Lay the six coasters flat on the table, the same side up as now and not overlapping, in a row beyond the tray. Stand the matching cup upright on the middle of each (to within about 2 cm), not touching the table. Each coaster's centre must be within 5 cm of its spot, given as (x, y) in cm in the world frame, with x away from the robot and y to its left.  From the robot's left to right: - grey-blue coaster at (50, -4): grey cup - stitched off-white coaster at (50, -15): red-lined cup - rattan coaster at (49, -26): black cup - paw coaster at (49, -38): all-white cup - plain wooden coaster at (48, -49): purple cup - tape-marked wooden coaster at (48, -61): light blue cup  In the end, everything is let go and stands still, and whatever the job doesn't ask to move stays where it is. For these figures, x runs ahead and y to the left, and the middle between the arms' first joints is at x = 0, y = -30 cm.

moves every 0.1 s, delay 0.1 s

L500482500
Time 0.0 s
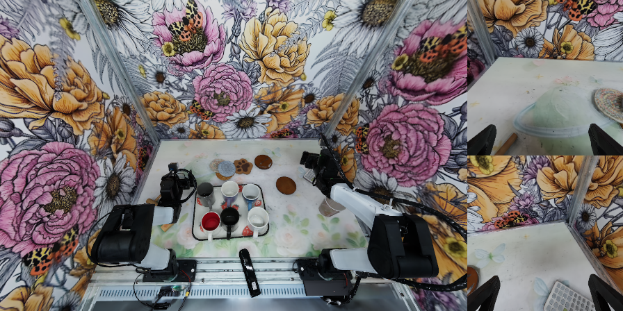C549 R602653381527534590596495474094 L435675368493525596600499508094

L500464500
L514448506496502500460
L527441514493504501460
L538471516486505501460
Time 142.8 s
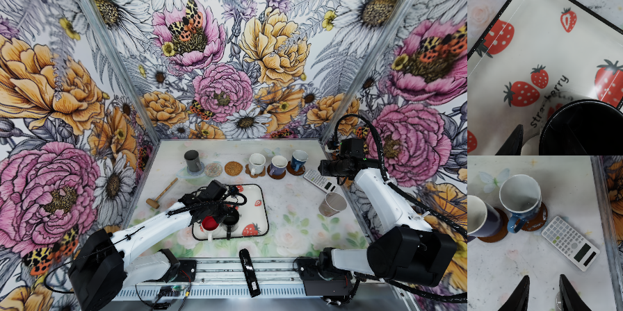C549 R605656360504583556600501493032 L493682322539587529561499421017

L499500501500499500483
L499501500500499501493
L499500500500499501493
L499500500500499501493
L499483502
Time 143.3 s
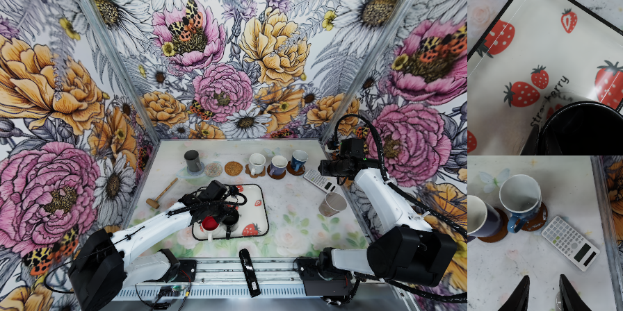C549 R605656360504583556600501493032 L493682322539587530562499421008

L499466503
L500459516500497500493
L502455532502495498493
L503460541503494497493
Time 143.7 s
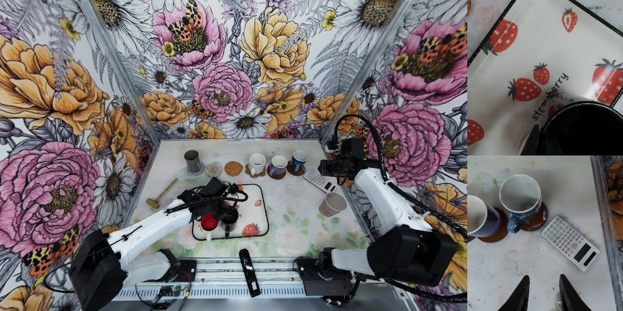C549 R605656360504583556600501493032 L493675325536589529563500423008

L501471546502494497493
L502477546502495497493
L503480549503495497493
L505480537504498496493
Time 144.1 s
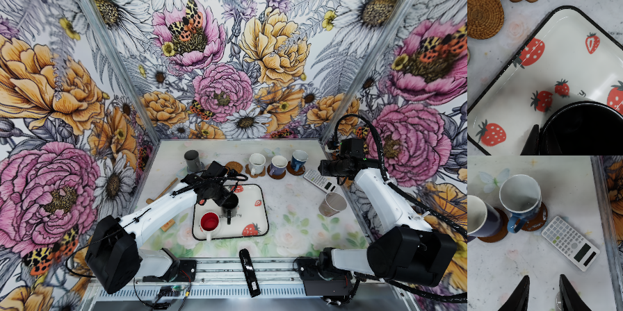C549 R605656360504583556600501493032 L491673338531590530571499430008

L507478538505498495493
L507477542506497495493
L507476551506496495493
L506477542506497495493
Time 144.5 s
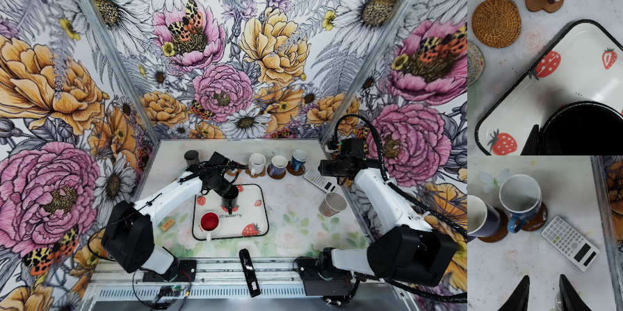C549 R605656360504583556600501493032 L492673349529590532575499434008

L505477542506497495493
L504476543505496495493
L505476552505495495493
L503477542506496496493
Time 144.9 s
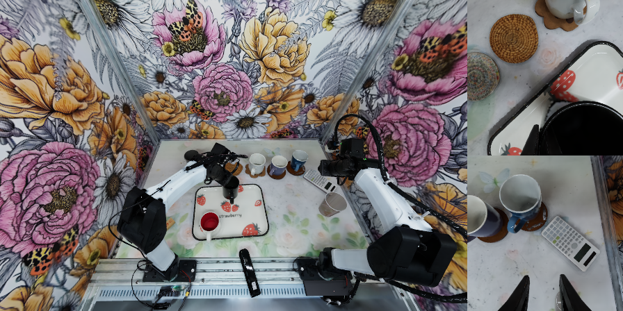C549 R605656360504583556600501493032 L492672361527590534578500438008

L502478540505496496493
L502478541504495496493
L502476551505493496493
L501477542505494496493
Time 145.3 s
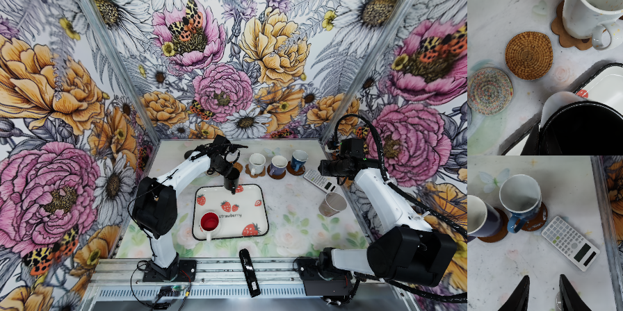C549 R605656360504583556600501493032 L493672373526590535581500441008

L499478539505494496493
L499478540504494497493
L499478548504493497493
L498478540505493497493
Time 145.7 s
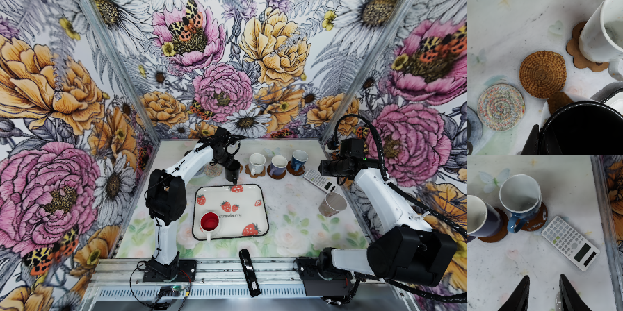C549 R605656360504583556600501493032 L494671385524589537584500446008

L495480534504493497493
L495481528503494498493
L498480530504495497493
L497480528504495497493
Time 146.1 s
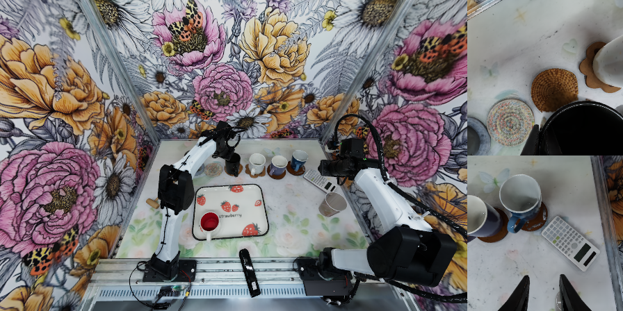C549 R605656360504583556600501493032 L494672395522589539587500451008

L496481522504496497493
L495480518504496497493
L496482512504497498493
L497485509504498497493
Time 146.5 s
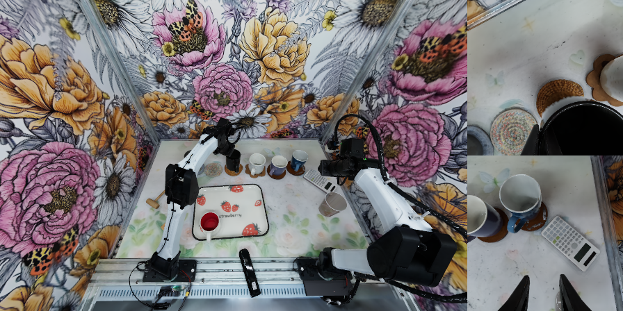C549 R605656360503583556600501493032 L493673399521590539588500453008

L497487508504499497493
L498489509505499497493
L498492509505499497493
L498491509505499497493
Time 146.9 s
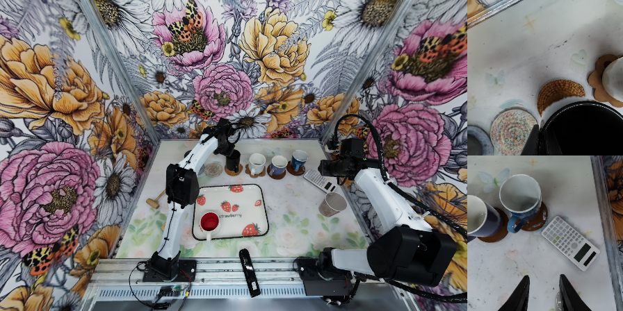C549 R605656360503583556600501493032 L493675399520590538589500454008

L498485510506499497493
L499480511507499496493
L499479511507499496493
L498480510506499496493
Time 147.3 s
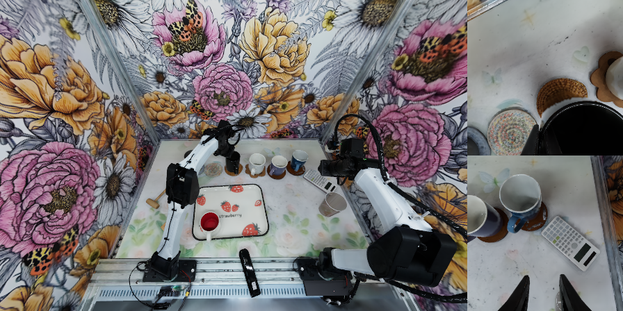C549 R605656360503583556600501493032 L493676399520590538589500454008

L498479510506499497493
L499480509506499497493
L500481507505499497493
L503481505505500497493
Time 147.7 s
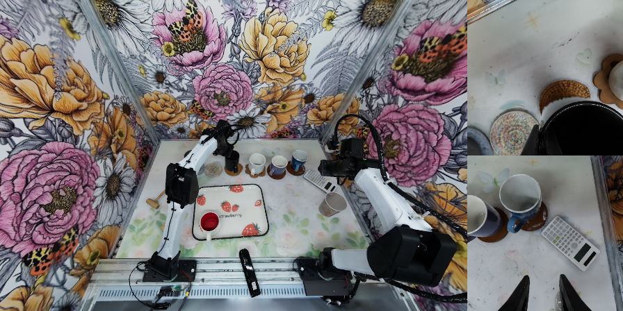C549 R605656360503583556600501493032 L492676400520590539589500455008

L503482504504500497493
L503484502504501498493
L502487501503501498493
L501491499
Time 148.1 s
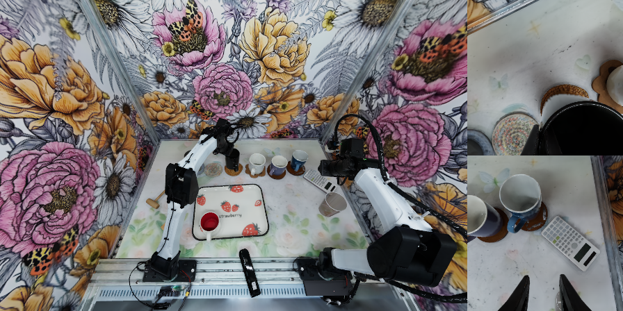C549 R605656360503583556600501493032 L492673401521588542589500455008

L501494499
L500498499
L500502499
L499504499
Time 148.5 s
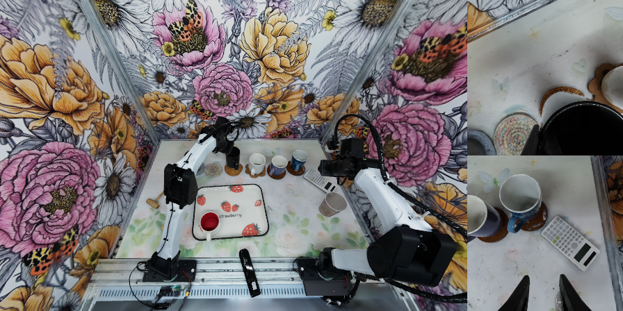C549 R605656360503583556600501493032 L493670401523587543589499455008

L499504499
L499504499
L499504499
L500504499
L500504499
L500503499
L500503499
L500502499
hold
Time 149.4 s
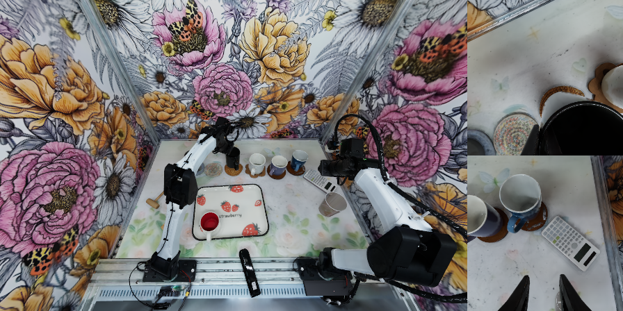C549 R605656360503583556600501493032 L492671401522588543589499455008

hold
hold
L500509502
L499517503501500500493
L499522503
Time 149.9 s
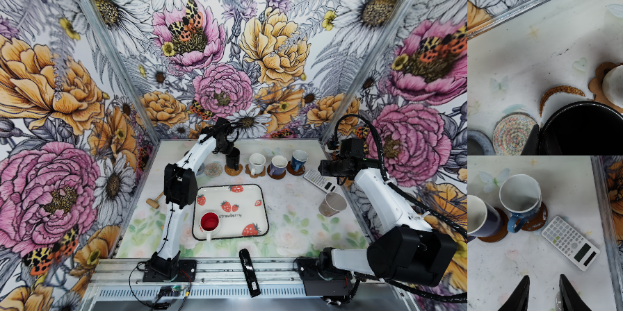C549 R605656360503583556600501493032 L492674401522588543589499455008

L499515504502500499493
L500506506504500499493
L501500507505500498493
L501500506505500499493
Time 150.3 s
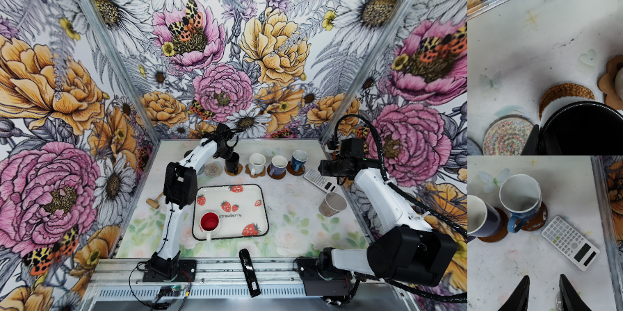C549 R605656360503583556600501493032 L492681401522588542589499455008

L501501505504500499493
L500503504
L499505500500500500493
L498507497
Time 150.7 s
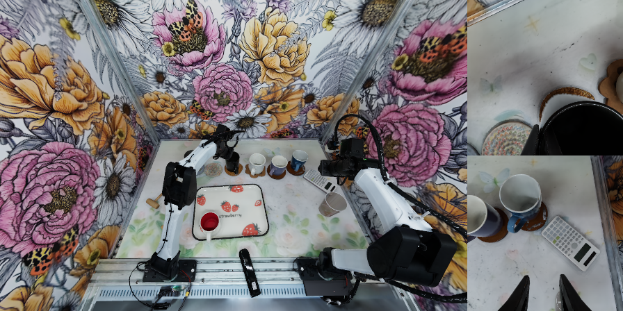C549 R605656360503583556600501493032 L492681402523587544589499455008

L498507497
L498507497
L498507497
L498507497
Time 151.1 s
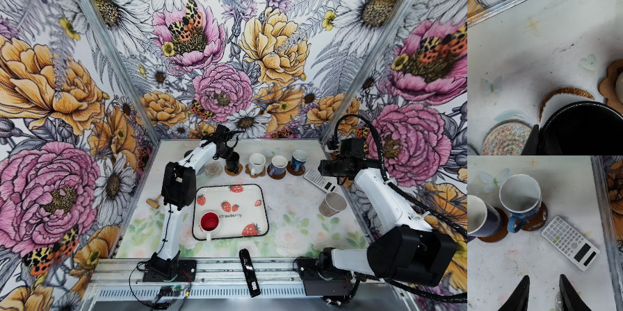C549 R605656360503583556600501493032 L492681401523586545589499455008

L498507497497500501493
L498507497497500501493
L498507497497500501493
L498507497
L498507497
L498507497
L499506497
L499506498
L499506498
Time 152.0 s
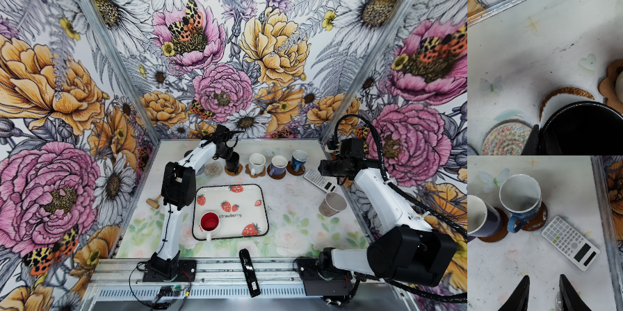C549 R605656360503583556600501493032 L492681401523587544589499455008

L499505499
L500505500
L500505501
L500505502
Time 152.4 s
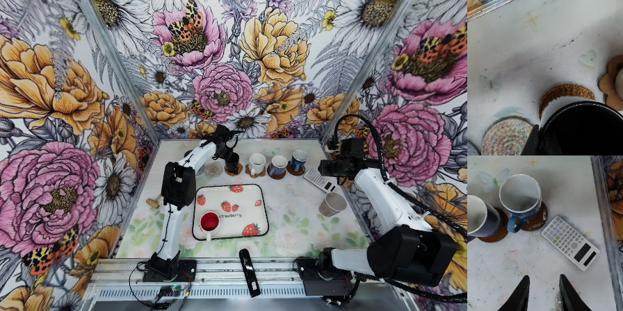C549 R605656360503583556600501493032 L492681400523587543589499455008

L500504502
L500504502
L500504502
L500504502
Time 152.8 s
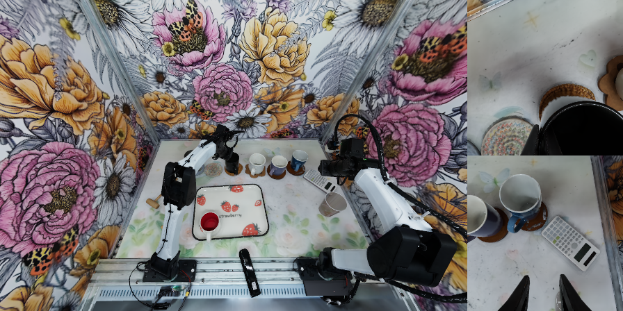C549 R605656360503583556600501493032 L492681400523588543589499455008

L500504502
L500504501
L500504501
L500504501
L500504501
L500504501
L500501500500500501525
L500498499500500501525
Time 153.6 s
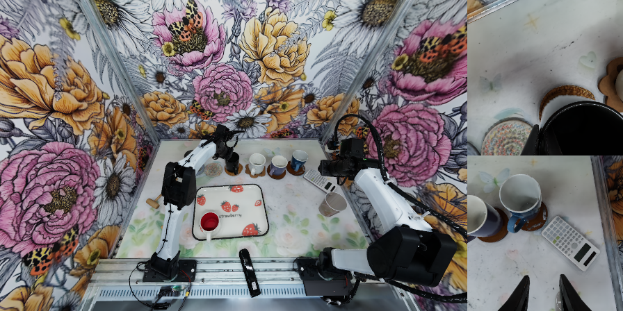C549 R605656360503583556600501493032 L492681401523587544589499455013

L499498498499500501519
L499494497
L499490497
L499489497
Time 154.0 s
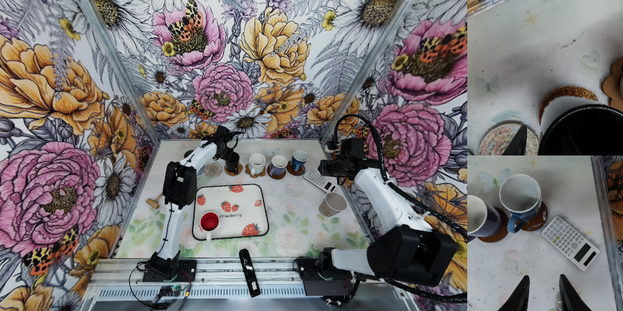C549 R605656360503583556600501493032 L492683401523588543589499455031

L499489498
L499489498
L499490497
L499494496
L499495496
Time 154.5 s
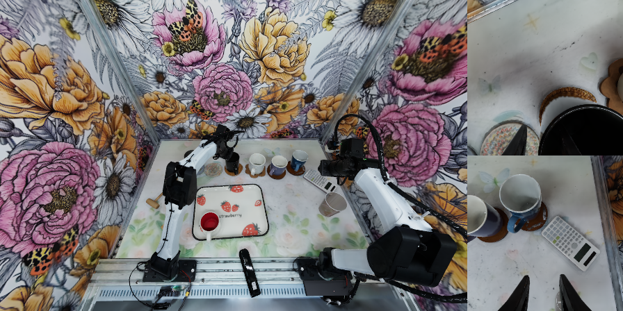C549 R605656360503583556600501493032 L492682401523588542589499455031

L499494498
L500494499
L500494500
L501493501
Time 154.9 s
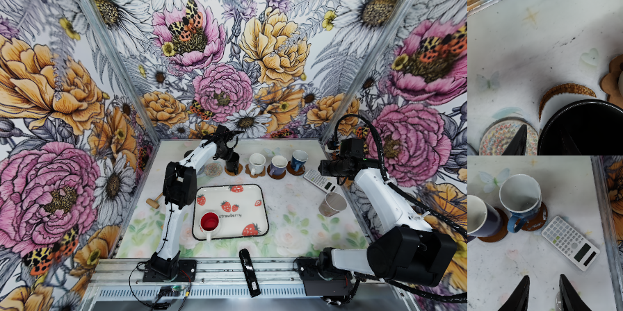C549 R605656360503583556600501493032 L492682401522588541589499455031

L501493501
L501493501
L501494501
L501494501
L501494501
L500495501
L501496501
L500498501
L500500500
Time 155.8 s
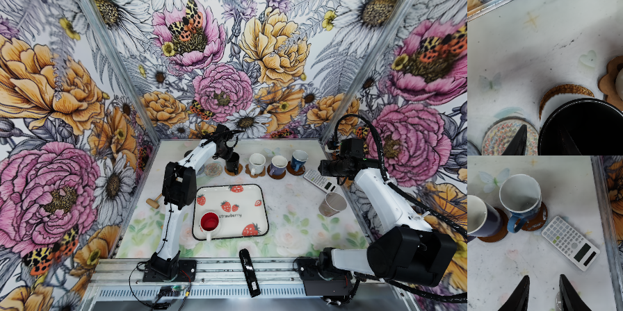C549 R605656360503583556600501493032 L492681401523588542589499455031

hold
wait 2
L498483496
L497466493
L495451478
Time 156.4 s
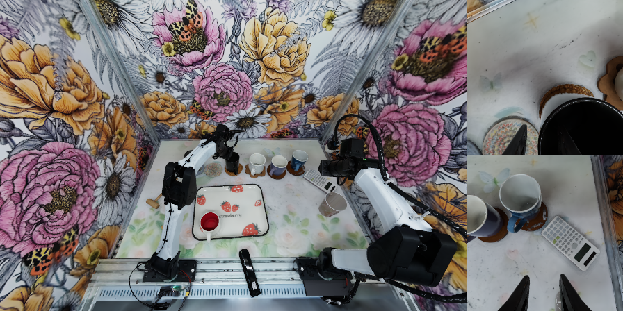C549 R605656360503583556600501493032 L492678400523588542589499454031

L493445464499499501500
L492466451496499502500
L493493447493498503500
L497519445490498503500
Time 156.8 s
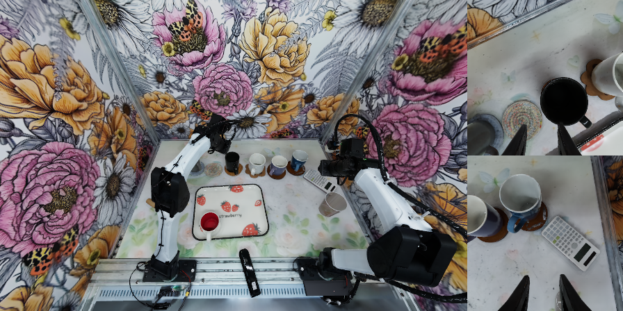C549 R605656360503583556600501493032 L489658390524585547589501454031

L500529460490497503500
L500524465493497502508
L500515466496496501508
L498513458496496501505
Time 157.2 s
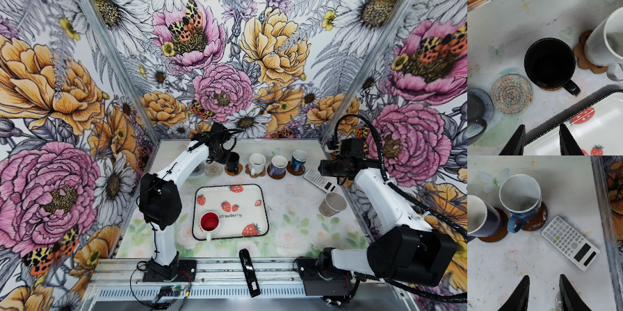C549 R605656360503583556600501493032 L488664376520590539589500455039

L500508468497496500500
L501509468497496500500
L500514466496496501500
L498520456494496502500
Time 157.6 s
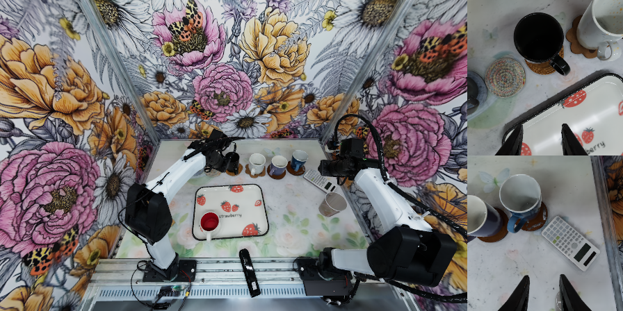C549 R605656360503583556600501493032 L488663364520590539590499456039

L499516465495497502500
L498514467496496502500
L497515464496495502500
L496519456494495503500
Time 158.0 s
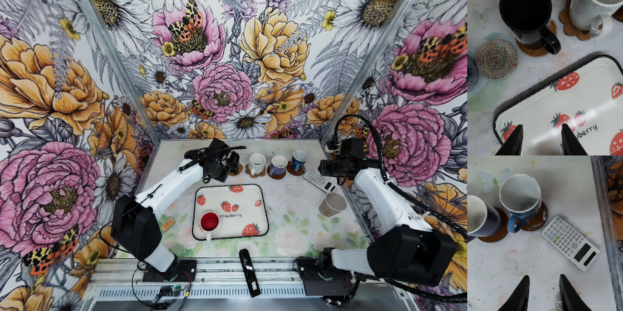C549 R605656360503583556600501493032 L488663353519591538590499456039

L497517464494496503500
L496516465494495503500
L494519461493495504500
L493522452492495504500
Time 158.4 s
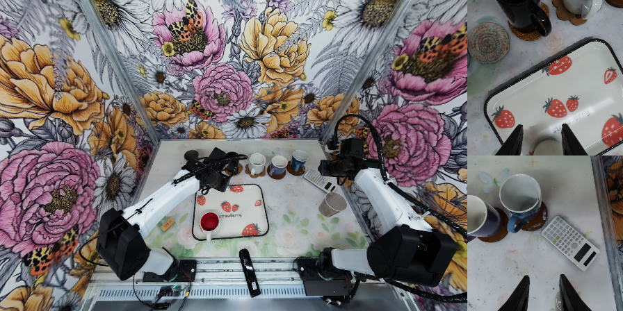C549 R605656360503583556600501493032 L488664341519591537590499457039

L493519461493495504500
L492518461493495504500
L491520460492494505500
L491522452491495506500
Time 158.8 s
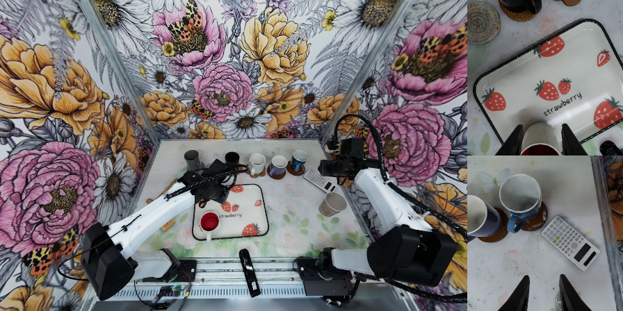C549 R605656360503583556600501493032 L488664329519591536590497458039

L491520461492495506500
L490520464492494506500
L489521467493494507500
L489522466493494507500
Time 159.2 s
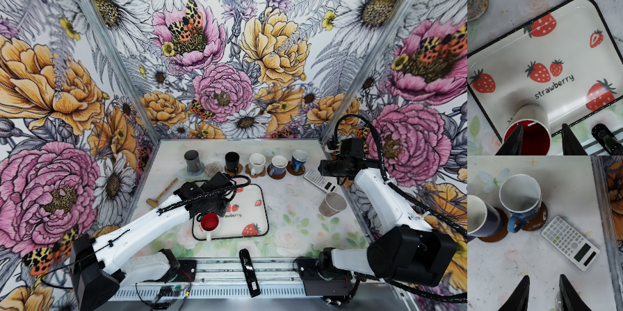C549 R605656360503583556600501493032 L488666318519592533591496458039

L489520470493494507500
L488518476494494507500
L488518481494494508500
L488518486495495508500
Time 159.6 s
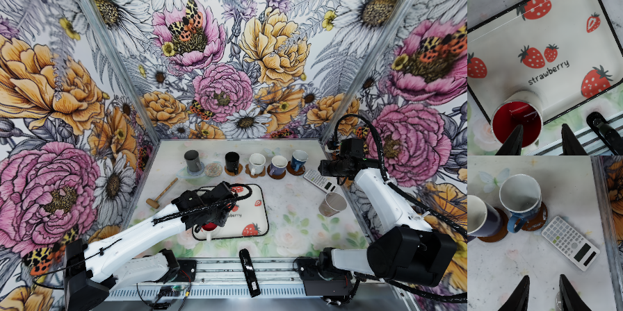C549 R605656360503583556600501493032 L488666311519593531591495459039

L489520489495496508500
L489522490495496507500
L490524490495497507500
L491523491496497507500
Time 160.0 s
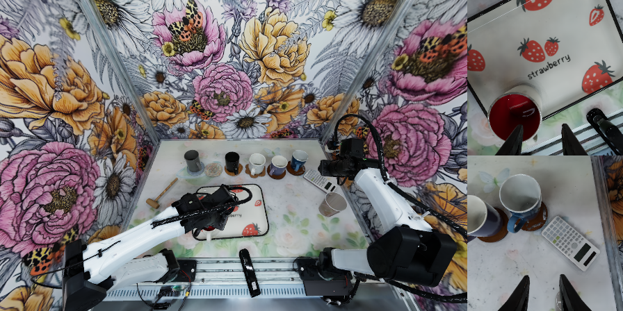C549 R605656360503583556600501493032 L487668308517594530592496461039

L493522492497497506500
L494520494497497506500
L494517495497497505500
L494515497498497505500
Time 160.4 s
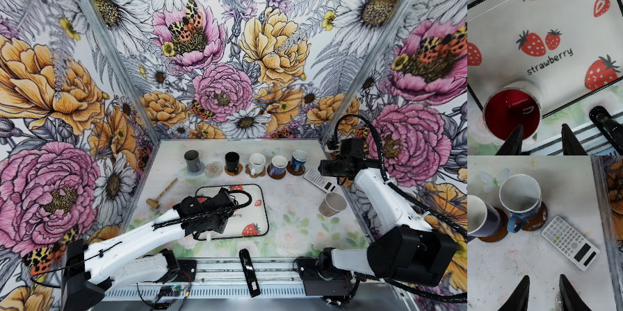C549 R605656360503583556600501493032 L486670307516594529592496461039

L494514497498498506500
L494515497497498506500
L494514497497498506500
L494514498497498506500
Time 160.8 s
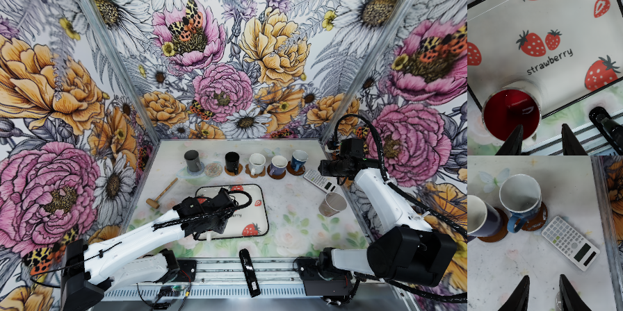C549 R605656360503583556600501493032 L486671307515594529592497462039

L495510498498499505500
L497506499499499503500
L498502499
hold
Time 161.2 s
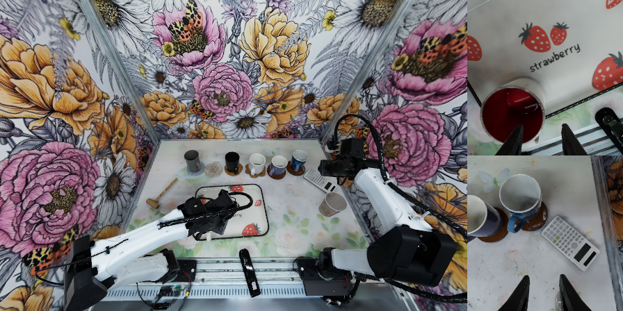C549 R605656360503583556600501493032 L485674306512595528593499463039

hold
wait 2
L498510500
L498517501
L500516502
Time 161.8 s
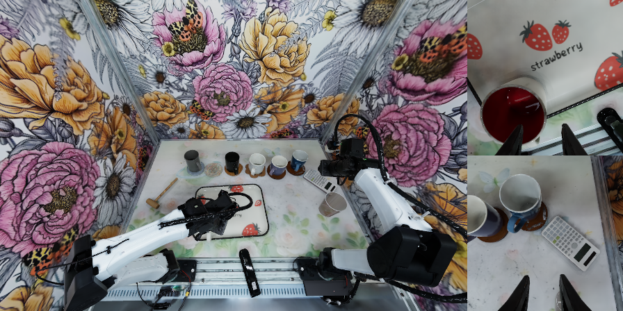C549 R605656360503583556600501493032 L484677306509596527593501463039

L503513504
L506509506502501497500
L505510505502501497500
L505509505501501497500
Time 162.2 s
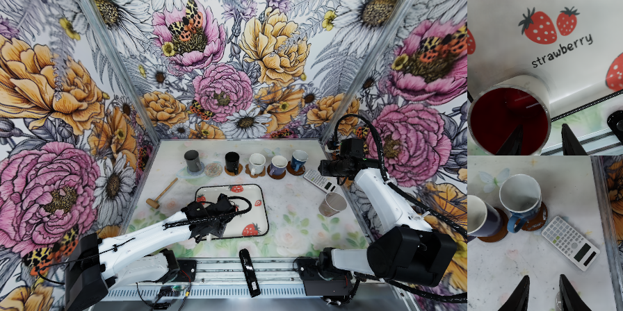C549 R605656360503583556600501493032 L483682305509596527593502463039

L506507505501501497500
L506507505501501497500
L505507504501501497500
L504507504
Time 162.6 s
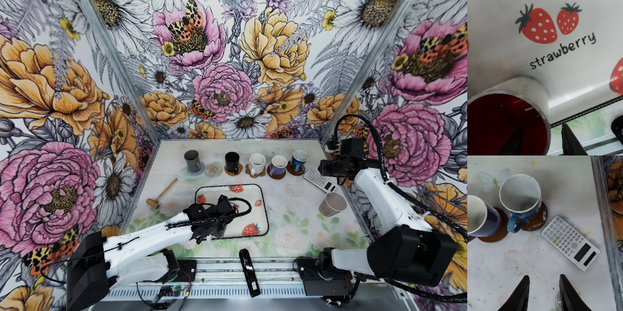C549 R605656360503583556600501493032 L484685305509596527593501463039

L504503504
L505500504
L505499504
L504499504
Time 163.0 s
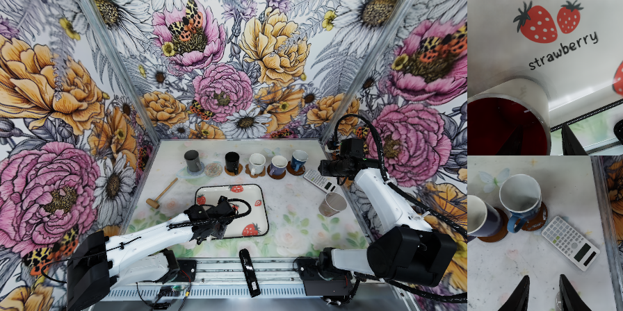C549 R605656360503583556600501493032 L484686306510596527593501463039

L503499503
L503499503
L503499502
L502499501
